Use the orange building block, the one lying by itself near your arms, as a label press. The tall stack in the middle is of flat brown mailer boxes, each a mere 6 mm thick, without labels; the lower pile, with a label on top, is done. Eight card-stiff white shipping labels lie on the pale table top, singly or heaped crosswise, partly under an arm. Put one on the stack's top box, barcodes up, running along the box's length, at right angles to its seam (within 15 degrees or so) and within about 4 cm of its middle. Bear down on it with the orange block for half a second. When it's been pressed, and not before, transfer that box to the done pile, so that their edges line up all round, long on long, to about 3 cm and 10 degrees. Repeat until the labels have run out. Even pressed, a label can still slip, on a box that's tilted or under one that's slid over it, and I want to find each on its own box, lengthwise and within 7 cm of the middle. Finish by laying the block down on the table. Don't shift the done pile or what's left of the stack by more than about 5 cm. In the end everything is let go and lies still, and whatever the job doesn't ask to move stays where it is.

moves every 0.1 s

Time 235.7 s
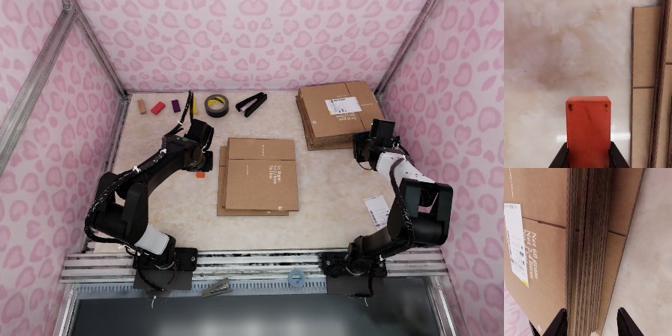C561 R602710391500572570528567431043 L456719369500593537600498504029

R514509407472452462514
R511512410473447465526
R507514414473443468519
R506516419474440472527
R503517422475438474518
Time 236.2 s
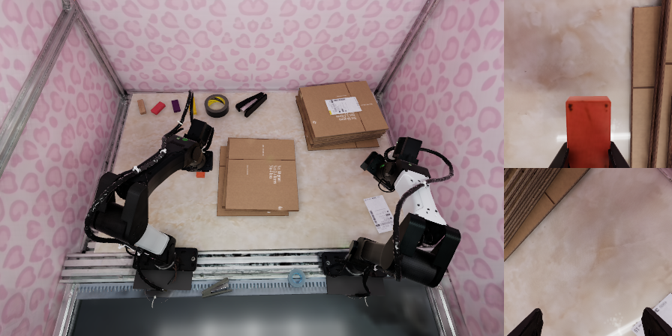C561 R611710366501586551579530447079 L456719369500593537600498504029

R502517426478436479516
R500516430481434483507
R500515438483438489500
R499514444485442492500
R497511458488459497500
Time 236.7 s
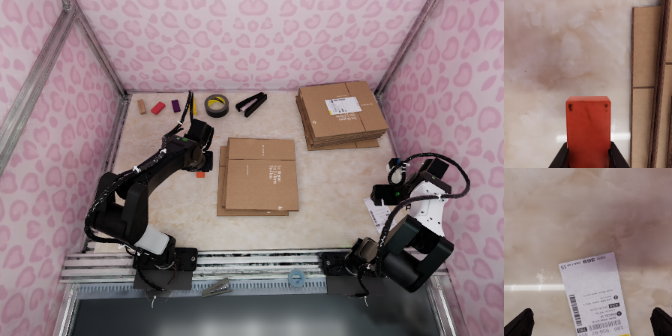C561 R619715343496596528600502509094 L456719369500593537600498504029

R496508469491475500500
R492504481494485502500
R490502488496491503500
R489501491496494504500
R489501492496496504500
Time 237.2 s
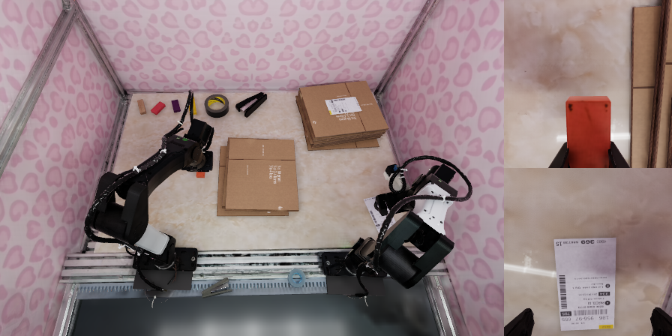C561 R620716340495597524597499524094 L456719369500593537600498504029

R489501492497498505500
R489500492497498504500
R490500493497499504500
R493499495498499503500
R495498498
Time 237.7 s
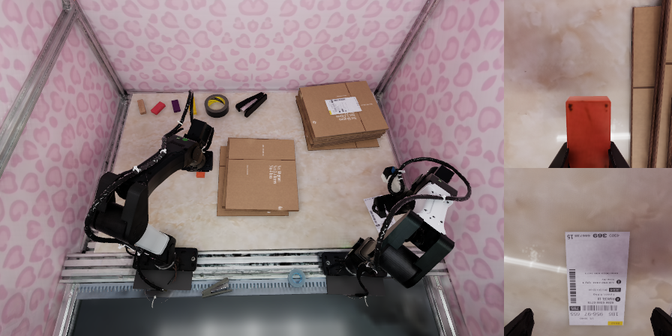C561 R617717337491598520596504526094 L456719369500593537600498504029

R498498500
R500498502
R502498502
R502498502
R502498502
R502498502
R502498502
R502499501
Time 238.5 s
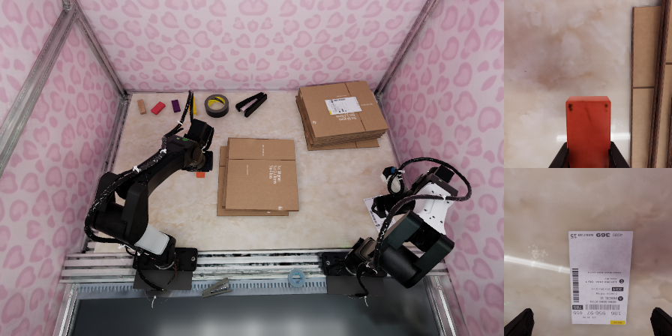C561 R617717337490598520596504526094 L456719369500593537600498504029

R501499501
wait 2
R506504505502500498500
R511508509504500496500
R512522510504500496500
R511536509503500497500
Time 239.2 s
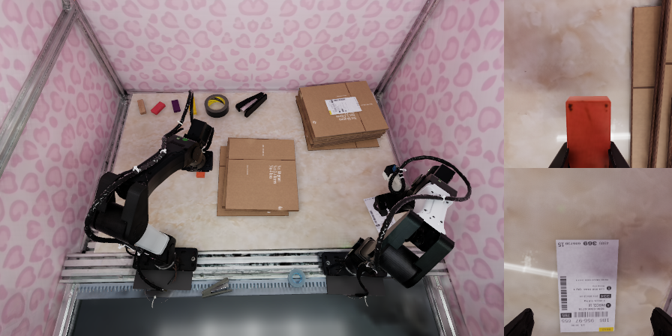C561 R620718340495597524596499527094 L456719369500593537600498504029

R505544502499501501500
R502542499
R501532498499501501500
R499526497
R499521496498501502500
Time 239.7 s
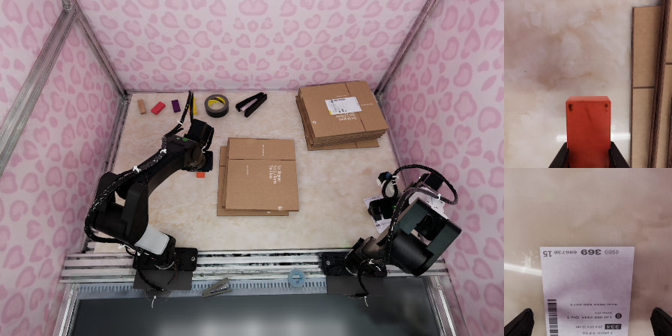C561 R620730340493597523596501527094 L456719369500593537600498504029

R497521495498501502500
R496518493497501503500
R494516492497501503500
R494513492497501503500
R493512492497500503500
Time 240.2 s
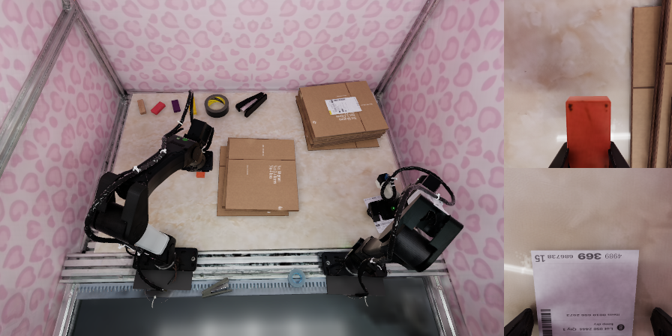C561 R620733340493597523596501526094 L456719369500593537600498504029

R493511492497500503469
R493511491497500503469
R492512490496501504483
R492513488494501504500
R490506485493503505500
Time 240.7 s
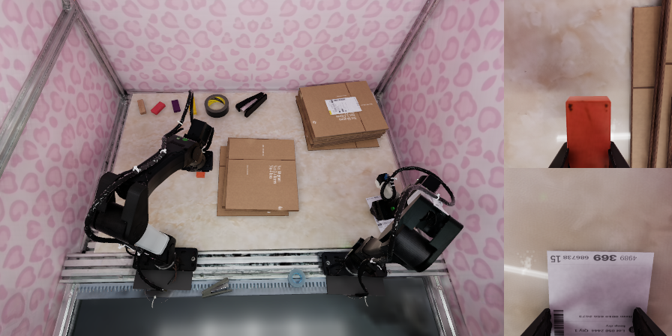C561 R620733341492597524596501527064 L456719369500593537600498504029

R488500482491504506500
R481488485490508506500
R473476487489513506500
R460470499490516503500
R451469510491518500500
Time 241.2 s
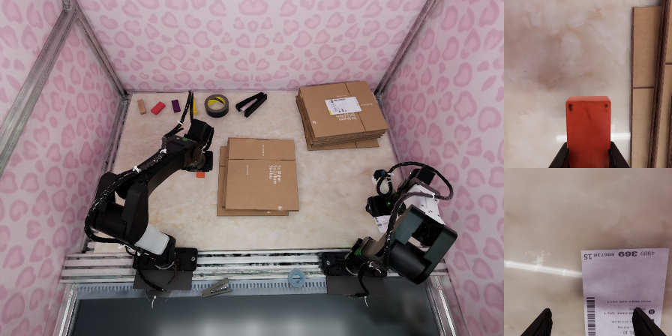C561 R614727340490598519598505521064 L456719369500593537600498504029

R441474516491518499500
R439477518492519499500
R439481523495519498500
R439484527498519497500
R438493527499519497500
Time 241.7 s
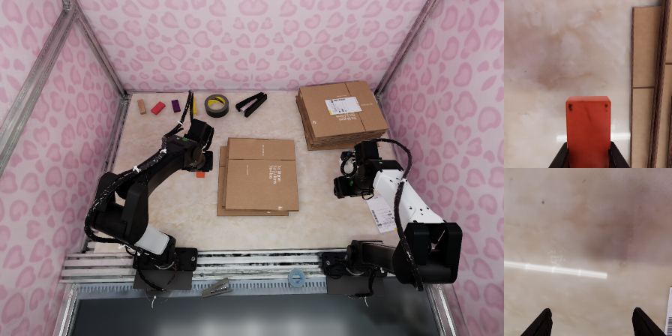C561 R584717351491598515598506517064 L456719369500593537600498504029

R436497528501518496500
R436499528502517496500
R435499530503516495500
R434499532505515496500
R433499532505514496500
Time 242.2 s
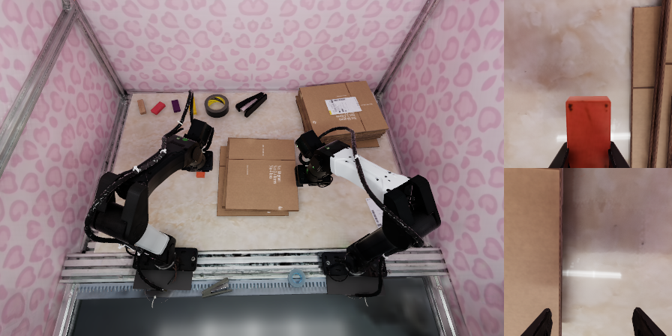C561 R550718360495599513600504509064 L456719369500593537600498504029

R434501531506512497500
R434502531506510497500
R438503528505508498500
R440504526505507498500
R455503520505505497500
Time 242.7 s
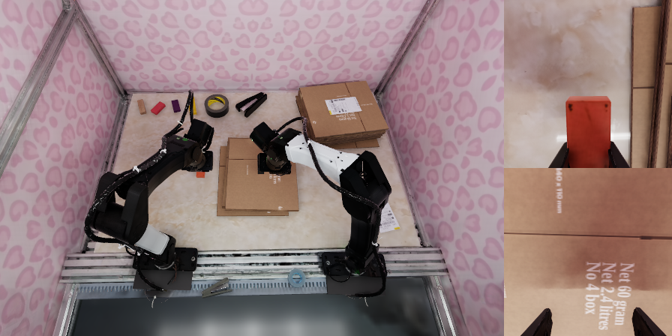C561 R522718371494598518600506505064 L456719369500593537600498504029

R468503515504503497500
R487503508503503496500
R499503505502503496500
R504503503502503495500
R505503503502502496500
